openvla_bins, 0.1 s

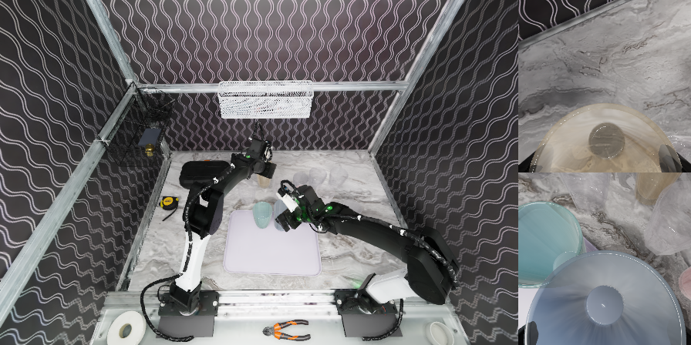R 106 157 842, -42 12 90, 74 -52 42, 93. L 24 -23 998, 30 4 95, 89 35 -29, 83. Camera 881, -1 -63 -77

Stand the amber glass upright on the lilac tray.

134 127 121 127 130 129 255 126 124 117 130 131 129 214
